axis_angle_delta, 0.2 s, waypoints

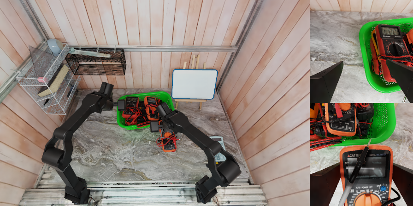R 322 -127 145, 43 9 -90, 9 -99 -5, 76. L 434 183 189, 53 -3 -85, 1 -100 4, 85. Camera -116 -59 907, 63 -1 -78, -1 -100 0

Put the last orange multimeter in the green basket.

right position: 1.3 0.0 0.8; rotation: 0.59 -0.69 0.43 0.9; gripper: 3.6
left position: -0.6 1.3 -0.1; rotation: 0.12 -0.99 0.07 1.0; gripper: 8.6
